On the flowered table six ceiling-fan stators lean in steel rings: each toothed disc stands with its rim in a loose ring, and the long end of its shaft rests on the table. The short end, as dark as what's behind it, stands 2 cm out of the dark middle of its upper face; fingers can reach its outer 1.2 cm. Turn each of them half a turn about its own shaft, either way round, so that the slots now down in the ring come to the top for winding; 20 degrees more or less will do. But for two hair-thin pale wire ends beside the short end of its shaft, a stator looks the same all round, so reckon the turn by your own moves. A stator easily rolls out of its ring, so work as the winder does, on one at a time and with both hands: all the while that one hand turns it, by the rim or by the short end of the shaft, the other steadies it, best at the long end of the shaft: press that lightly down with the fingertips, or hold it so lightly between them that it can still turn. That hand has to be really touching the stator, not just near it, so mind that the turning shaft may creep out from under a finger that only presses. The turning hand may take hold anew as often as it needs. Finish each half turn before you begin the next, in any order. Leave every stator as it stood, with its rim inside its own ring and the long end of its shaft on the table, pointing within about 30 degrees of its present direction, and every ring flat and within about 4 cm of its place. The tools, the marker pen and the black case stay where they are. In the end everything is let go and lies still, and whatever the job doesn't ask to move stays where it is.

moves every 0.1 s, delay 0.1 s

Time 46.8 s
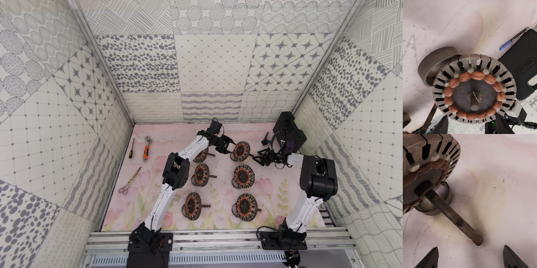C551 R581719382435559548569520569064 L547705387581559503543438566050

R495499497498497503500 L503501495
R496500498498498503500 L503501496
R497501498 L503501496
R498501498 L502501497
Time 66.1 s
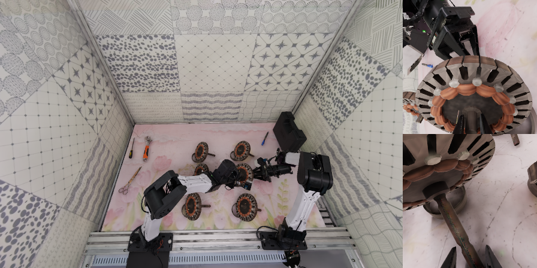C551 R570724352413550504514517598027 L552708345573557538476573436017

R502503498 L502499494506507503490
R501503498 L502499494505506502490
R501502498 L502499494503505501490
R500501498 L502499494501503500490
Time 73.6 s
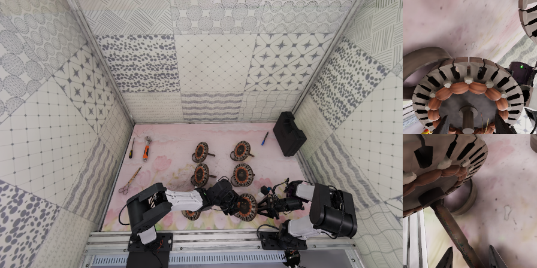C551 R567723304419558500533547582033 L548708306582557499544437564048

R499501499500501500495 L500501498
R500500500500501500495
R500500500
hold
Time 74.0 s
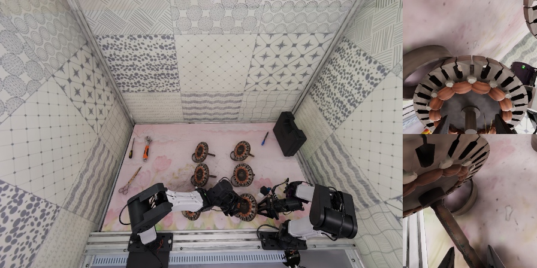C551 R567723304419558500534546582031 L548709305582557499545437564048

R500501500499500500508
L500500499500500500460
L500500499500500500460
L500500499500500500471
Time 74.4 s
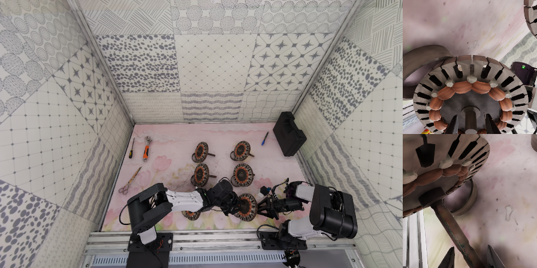C551 R567723304419558501534546582031 L548709305582557499545437564023

L500500500500499499484
L501498500512507499484
L502497500524515499484
L502497500543528499490
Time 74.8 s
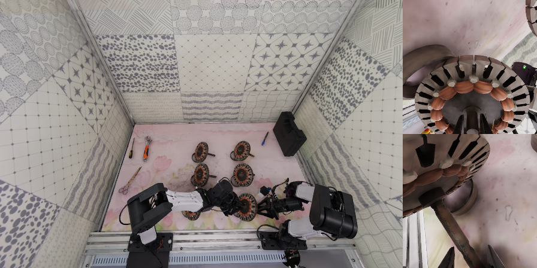C551 R567723304419558501534546582031 L548709305582557499546437563017

L502497500559539498490
L502497499568546498490
L502498498573549498490
L502498498575551499490
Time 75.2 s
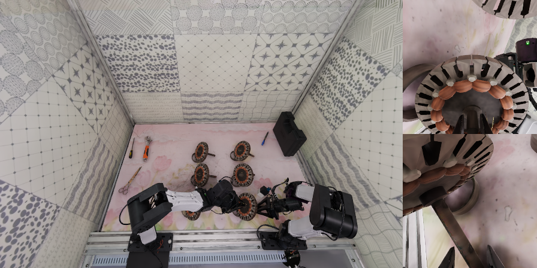C551 R567723304419558501534546582030 L548708306582558500557419512017

L501498497576552499490
L501498496578554499490
L501499496579555499490
L501499496580555499490
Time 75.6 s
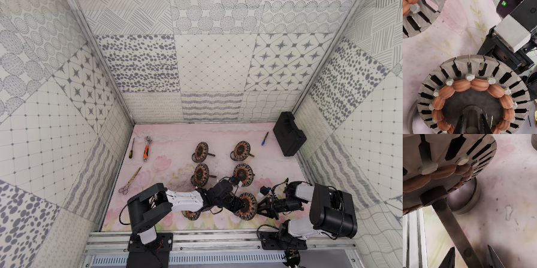C551 R567723304419558500534547582030 L548708306582557501546435440017

L501499496581556500490
L500500496582557500490
L500500496583557500490
L500500496584558500490
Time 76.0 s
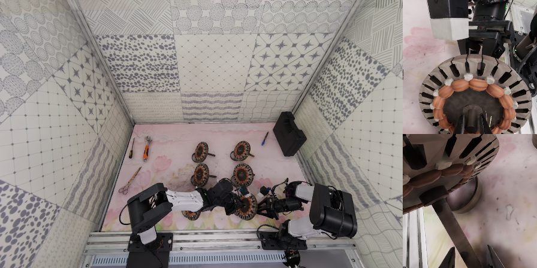C551 R567723303419558500534547582030 L549708306582557501509489401016

L500500496585558500490
L500500496575552500490
L500500496565545500490
L500500496546533500490
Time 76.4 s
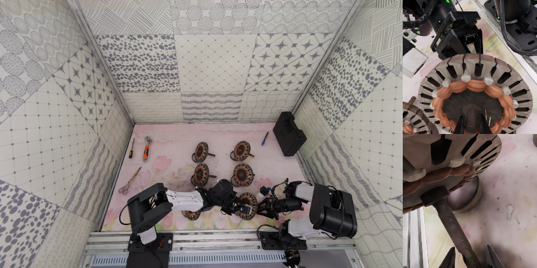C551 R567723303419558499534547581029 L549708306582557501467550420016

L500500496528521500490
L500500496516513500490
L500500496509508500490
L500500496506506500490
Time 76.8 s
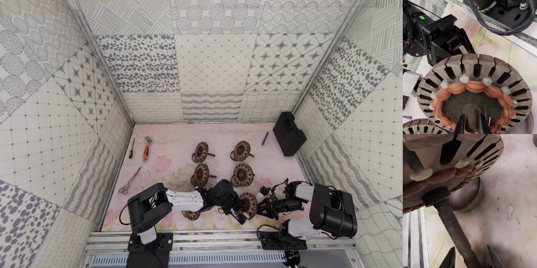C551 R567723303419558499534548581029 L548708306582557502454569444016

L500500496504505500490
L500500496503504500490
L500500496502503500490
L500500496
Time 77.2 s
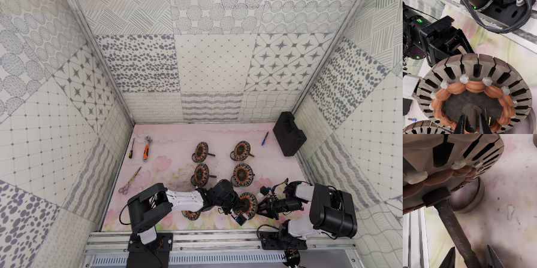C551 R567723303419558499534548581029 L548708306582557502452571449016

L500500496
L500500496
L500500496
L499500496
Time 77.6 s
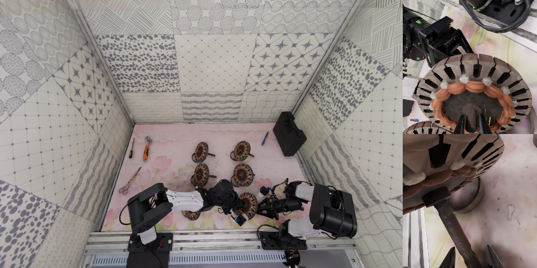C551 R567723303419558499534548581029 L548708306582557502451572451016

L499500496
L500500496
L499500496
L499500496
L499500497
R506493501501500500525 L494496497498501500534
R511486501501500500525 L488492497498501500534
R514466497500499500514 L474479499488492500526
R512449489496497501500 L461468509478481501500
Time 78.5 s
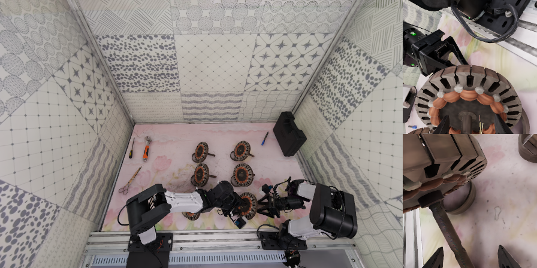C551 R570721307419559504536543583053 L547707302582557497449571451048

R502434483493495501500 L453461514462468502500
R492426479490494503500 L450462516450459503500
R477425477488494503500 L449473515440454505500
R467427478487495502500 L448483512435452506500
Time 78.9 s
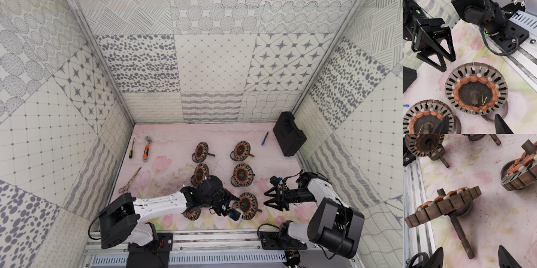C551 R573701311421561508536534587054 L536690301585552499466553422048

R455433481485495504500 L449491512432451506500
R450438485483498506500 L449495511431450505500
R441452490481500506500 L449498510431449504500
R437464497482503504500 L449500510431449503500
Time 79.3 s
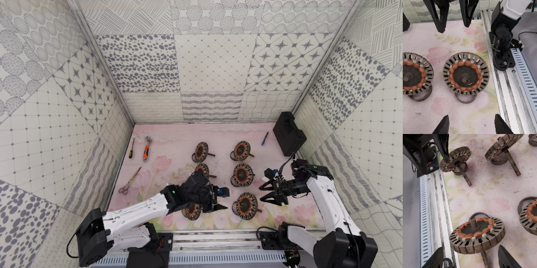C551 R560680308421561498524534591054 L523682302585553502504496400048

R433485506486505502500 L450503510431449502500
R432500516490507501500 L450506509431450501500
R435521523493508501500 L450511507431450500500
R439540526495509499500 L449514506432451499500
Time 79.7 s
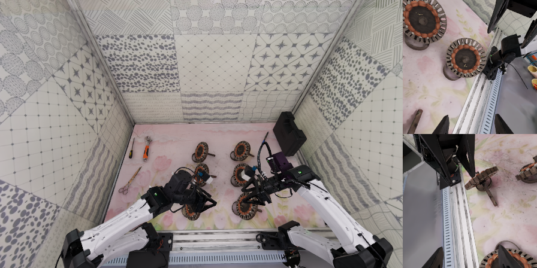C551 R538673304420558484515545588054 L508679302584553506543440432048

R446556526498508498500 L449518505432451498500
R451561526502507499500 L449521504433452497500
R457563523505506501500 L449528502432453496500
R461564521507505503500 L450534500433454495500
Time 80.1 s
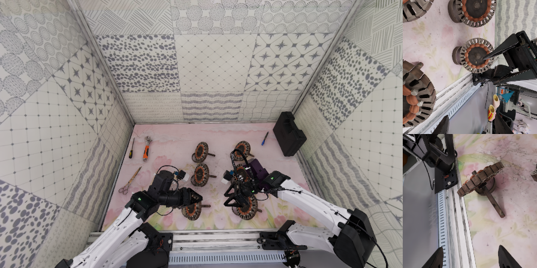C551 R522691305422559479517552583054 L493682304583554511554416503048

R464562517508504504500 L456547497435456493500
R465559516509504505500 L463556494438459492500
R470545515509504505500 L479553493454472494500
R475532515509504505500 L491543496471483496500
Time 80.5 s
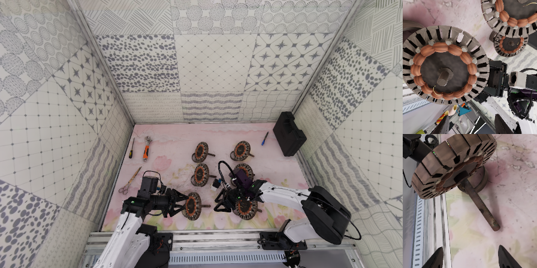C551 R513714305424561477518553583054 L480696304582555515531435569048

R482513515509504505500 L498524500487491498500
R489505512508504504500 L497511506495493500500
R495502508506504503500 L497503508498494501500
R498505505504503501500 L496502508498494501500
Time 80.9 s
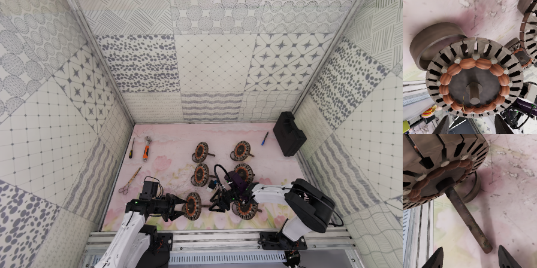C551 R508718308421558481516550585054 L479704302583555512524447581048

R500507503503503500500 L495503506498495501500
R501507502503503499500 L495503506498495502500
R501507502502502499500 L495504504498496502500
R501505502 L496504503498496502500
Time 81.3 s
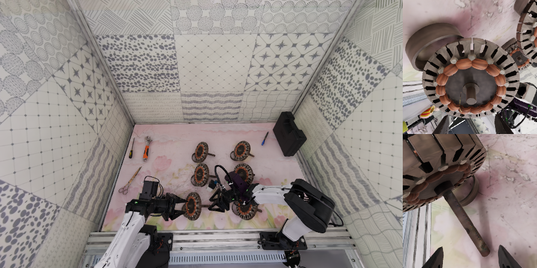C551 R508718308420558483517548586054 L479703303583554513523446581048

R500502502 L496504503498497502500
L497503501
L498503501
hold
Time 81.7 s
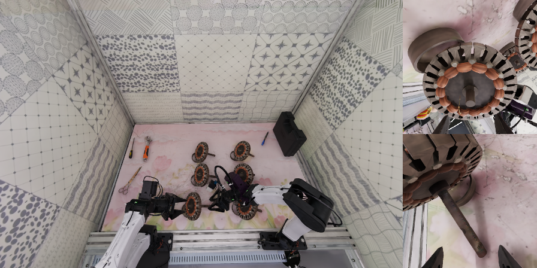C551 R508719309420558485518547586054 L479704304582555514521448583048

hold
hold
hold
hold
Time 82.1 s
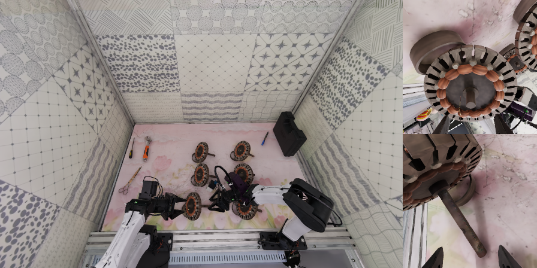C551 R508719309420558485518547586054 L478704304582556514521448583048

R495504498500500500495 L504503500
R490507497500500500495 L508507501
R485509497500500500495 L512510503
R483509499501500500495 L513511505501499501500
R485504503502501501495 L511507508502498500500
